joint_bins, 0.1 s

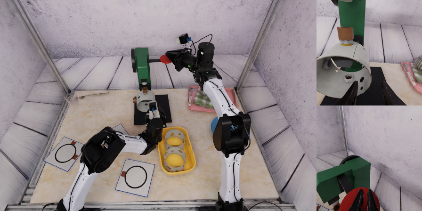R joints 9 124 123 -1 -47 -1, 586 -103 401, 61 79 -1, 79 -61 1, 5. L joints -49 133 77 51 -48 -10, 477 -32 148, 100 0 -1, 0 -100 9, 36. Camera -133 -49 875, 65 0 -76, -2 -100 -2

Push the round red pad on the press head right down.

126 139 139 126 110 127 12 128 128 128 128 128 128 105
